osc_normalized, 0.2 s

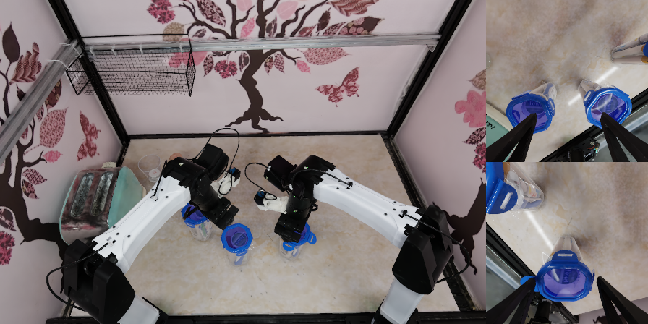R 237 -73 160, 1 4 -100, 89 -46 -1, 86. L 270 135 189, 19 -17 -97, -65 -76 1, 91. Camera -125 51 882, 64 1 -77, -1 -100 -2

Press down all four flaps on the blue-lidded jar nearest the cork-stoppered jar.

[-0.010, 0.003, -0.004, -0.003, 0.007, 0.005, -0.85, 0.000, 0.001, -0.002, 0.000, 0.000, 0.000, -0.99]
